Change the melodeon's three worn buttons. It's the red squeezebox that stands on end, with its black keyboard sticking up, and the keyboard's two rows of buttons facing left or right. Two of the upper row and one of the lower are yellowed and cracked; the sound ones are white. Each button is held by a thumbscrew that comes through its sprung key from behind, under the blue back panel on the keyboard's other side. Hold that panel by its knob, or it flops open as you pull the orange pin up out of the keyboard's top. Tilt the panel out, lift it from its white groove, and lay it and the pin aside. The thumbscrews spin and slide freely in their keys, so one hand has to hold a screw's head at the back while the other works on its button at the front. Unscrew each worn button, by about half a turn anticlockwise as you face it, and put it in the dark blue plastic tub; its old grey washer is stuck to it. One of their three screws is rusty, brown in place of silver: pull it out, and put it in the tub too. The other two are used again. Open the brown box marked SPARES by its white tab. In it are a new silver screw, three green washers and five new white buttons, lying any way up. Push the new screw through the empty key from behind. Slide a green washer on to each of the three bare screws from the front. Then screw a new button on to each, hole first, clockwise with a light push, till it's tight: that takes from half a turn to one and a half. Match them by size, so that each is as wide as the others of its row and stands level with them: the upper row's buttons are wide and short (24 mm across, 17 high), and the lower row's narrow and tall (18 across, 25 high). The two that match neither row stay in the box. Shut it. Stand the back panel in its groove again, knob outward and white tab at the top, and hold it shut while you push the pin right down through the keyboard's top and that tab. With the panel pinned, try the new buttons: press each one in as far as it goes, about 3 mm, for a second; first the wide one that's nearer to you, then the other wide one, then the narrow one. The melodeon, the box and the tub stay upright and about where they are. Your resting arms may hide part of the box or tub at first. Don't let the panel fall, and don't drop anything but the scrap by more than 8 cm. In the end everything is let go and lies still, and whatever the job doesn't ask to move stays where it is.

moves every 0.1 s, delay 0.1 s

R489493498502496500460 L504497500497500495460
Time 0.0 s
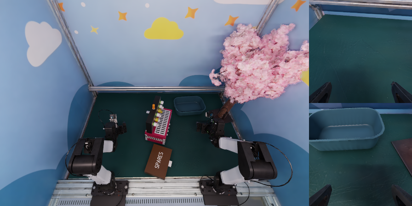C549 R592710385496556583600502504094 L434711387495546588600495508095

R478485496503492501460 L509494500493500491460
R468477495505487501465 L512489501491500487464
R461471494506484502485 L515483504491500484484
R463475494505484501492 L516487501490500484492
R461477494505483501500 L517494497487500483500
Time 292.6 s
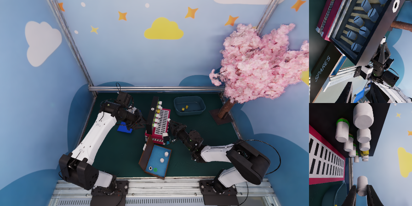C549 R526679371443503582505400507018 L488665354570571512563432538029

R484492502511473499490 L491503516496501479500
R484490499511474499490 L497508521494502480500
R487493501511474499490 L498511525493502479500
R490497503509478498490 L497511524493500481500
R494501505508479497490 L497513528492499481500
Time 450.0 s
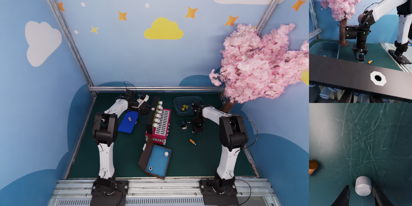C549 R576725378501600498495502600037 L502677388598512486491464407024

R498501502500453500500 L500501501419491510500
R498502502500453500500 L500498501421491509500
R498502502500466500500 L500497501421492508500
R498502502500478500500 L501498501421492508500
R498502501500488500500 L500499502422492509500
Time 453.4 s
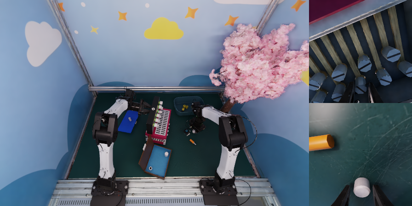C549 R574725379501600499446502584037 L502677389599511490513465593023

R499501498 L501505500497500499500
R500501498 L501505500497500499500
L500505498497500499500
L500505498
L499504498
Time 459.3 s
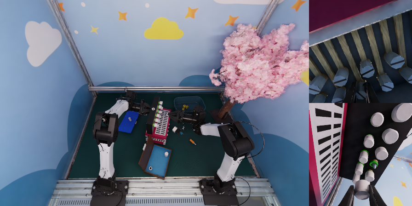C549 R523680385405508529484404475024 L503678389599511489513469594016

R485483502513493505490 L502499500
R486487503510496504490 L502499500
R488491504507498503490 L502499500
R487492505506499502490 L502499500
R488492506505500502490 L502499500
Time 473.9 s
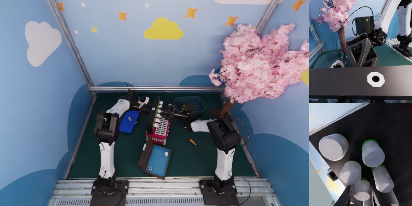C549 R508679387403498522489592463033 L505676389598506482481507402027

R507502499 L492501501494498500500
R511502498 L487501502496497500500
R520501495 L480501502496495500500
R527501491 L471500504496493500500
R522496486501497499500 L470500503496492500500
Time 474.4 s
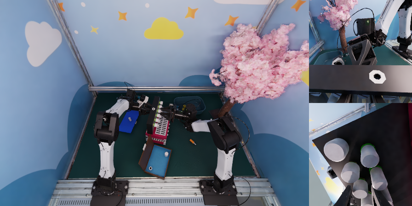C549 R511681388403499525490592463033 L503676390598506484483503401027

R514492482504495498500 L473499501497493500500
R505489479506494497500 L482499499499495501500
R502492478506494496500 L490499497500497501500
R501495478506494495500 L495500496
R501497479505494495500 L496502496499498501500
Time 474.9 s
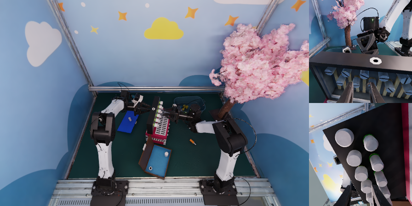C549 R516679384402501522494595469033 L496676391599505490490499401027

R501499478505494494528 L496502497499497501514
R500499477505493494528 L495502498499497501514
R499499475506493494516 L496500501501497501508
R498499474506492493500 L496499504502497501500
R498500472506492492500 L497503503
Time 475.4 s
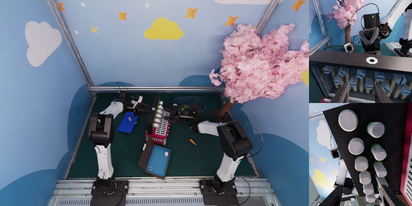C549 R516678379402506517502597477060 L495675390600505492492499400040

R498500471507491492500 L498504501
R499500470508491491500 L499503501499498501500
R498501470509490491500 L500502500
R498500469510489490500 L499501499
R497499469511488489500 L499499501500499501500
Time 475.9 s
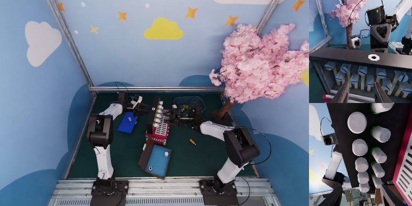C549 R516678372402515511514598487060 L494677391600506493494497400040

R497496468513488489500 L499500500500498501500
R497494467515487488500
R497496467516487487500 L499501499499498500500
R497498468517487486500
R497500468517487485500 L499502501499498500500
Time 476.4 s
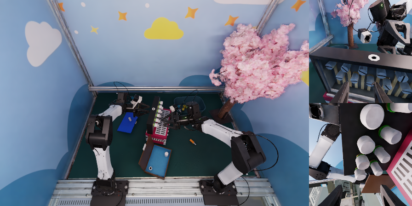C549 R513677362405530501530595511060 L494677390600507496496496400040

R498502468517487484500 L499502502499498501500
R498501469518487484500 L498501501499498501500
R498501470518487484500 L498501501499498501500
R498500471518487485500 L498501500499497501500
R498500473519488485500 L498503499498497501500
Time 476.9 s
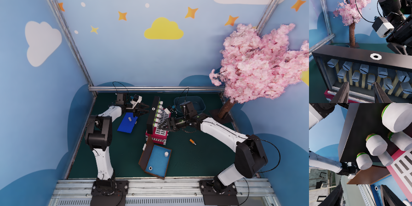C549 R510678353413548494543582538060 L493677391600508498499495400040

R497499475519488485500 L499503500498497501500
R497498476519488485500 L499502501
R496497478519488485500 L498502501499497501500
R496498479519489485500 L498503501498496501500
R495498479519489485500 L497503501498495501500
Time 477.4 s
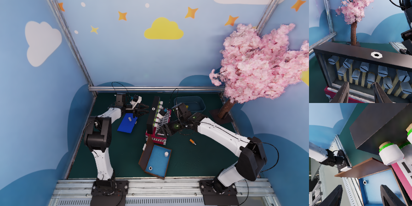C549 R506678346424565494547560565060 L493678391600509501502492400040

R495498480519489485500 L497503502498494501500
R494498481520490485500 L496503503498493502500
R493499483520490484500 L496503503497493502500
R492500483519491484500 L494504503496491503500
R491501484519492483500 L493507503495489503500
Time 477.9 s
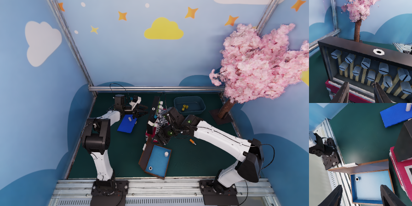C549 R500675338436577502541532585060 L491679391599511509510487401040

R491503484518492483500 L492509503493486504500
R490504484518493483500 L490510505492484504500
R493505488515495485500 L489511507491481505500
R495505492512496487500 L487512508490478506500
R498511499507499491500 L486514508489477507500
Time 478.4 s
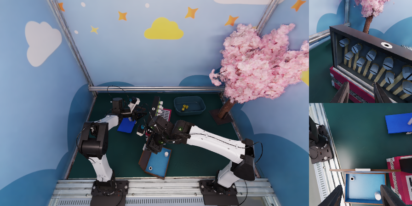C549 R492674331448584513532505595060 L487683391595519526530476407040

R498515503503501494500 L484514508489476507500
R498518503501502496500 L484515509488476507500
R496518502500501497500 L484517508487475507500
R497515500 L484518507487475507500
R499512498 L484521505485475507500
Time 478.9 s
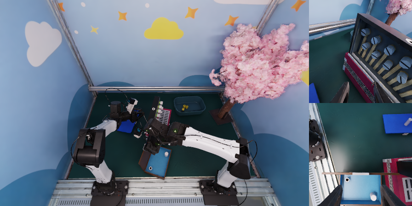C549 R491676333451586517533500595060 L481686393583530547555469422040

R500510497 L485522504485476507500
R501509496 L486523503484476507500
R501509496 L486524502484476508500
R502509496498501498500 L485524501484475508500
R502508497 L489520500488482506500
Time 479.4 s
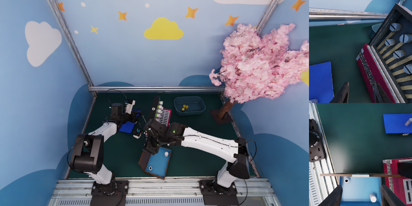C549 R491678333452586517532499595060 L475691394564545562577463447040

R501505498 L488519500489483506500
R500503499 L488518499489484505500
L490517499490485505500
L494511499493489504500
L495509500494490504500
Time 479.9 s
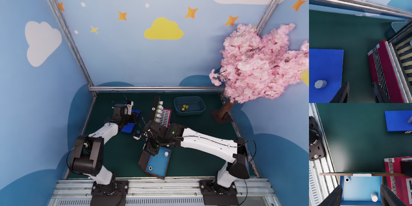C549 R491679332453587517533500595060 L470697394547557567588463471040

L495508501494490504500
L495507501494489504500
L494505503494489505500
L496501504497492504500
L499499504499495503500
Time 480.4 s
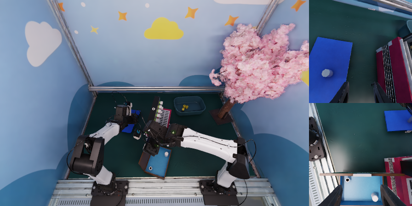C549 R491679332453587517533500594060 L468700394537564567592464484040

L501499503500497502500
L503499503
L503498503
L503498503
L503498503
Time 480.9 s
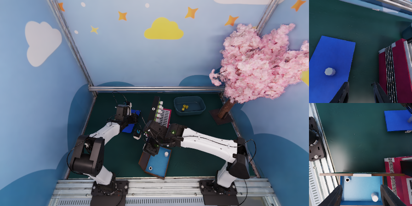C549 R491679332453587517533500594060 L467700394534565568593465487040

L502498503
L501500502
hold
L500503500
L501503500
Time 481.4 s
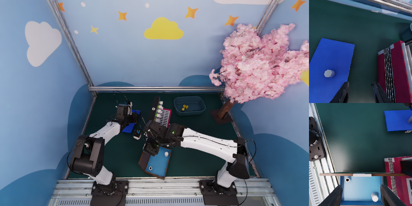C549 R491679332453587517533500594060 L468699395534565568593466487040

L501503500
L501503500
L500502500
L500502500
hold
R500499501 L494504501496494502500
R501498501499499500500 L489507501492487504500
R500498501 L485511500489481506500
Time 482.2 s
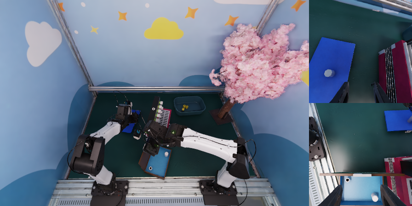C549 R491679332453587517533500594060 L467700395530567568594467491040

R500497501 L482514498487477507500
R500497500 L479518496485475507500
R501496500 L476520495484474507500
R501495500 L475519494484473507500
R500495500 L476519492484474507500
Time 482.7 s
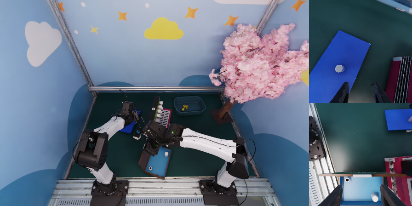C549 R491680332453587516533500594060 L462704397508578562594474520040

R500495500 L477518491485476507500
R500495500 L478519490486477507500
R500497500 L481519491490483506500
L486517493493489505500
L489514494495494503500
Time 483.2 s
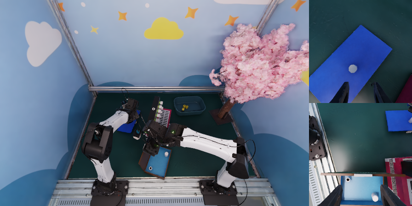C549 R491679332453587516532500595060 L458709397491585552589483543040

L492511497497496502500
L492509499498497502500
L493509500499498502500
L493510502
L494508502
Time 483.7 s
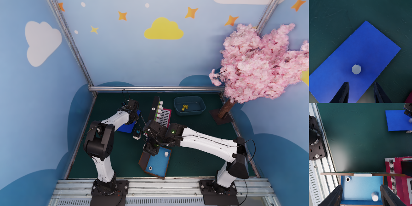C549 R491679332453587515532501595060 L457713397489586550588485545040

L494506500
L493504499
L493503498
L493504498
L493504498
L493504498
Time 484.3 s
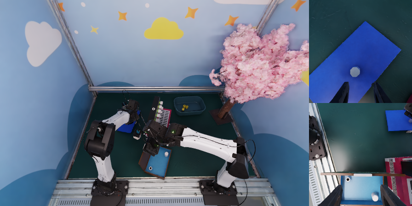C549 R491679332453587515532501595060 L457713398489586551588485545040

L494504497
L495504497
L497504497
L499504497
L500503498
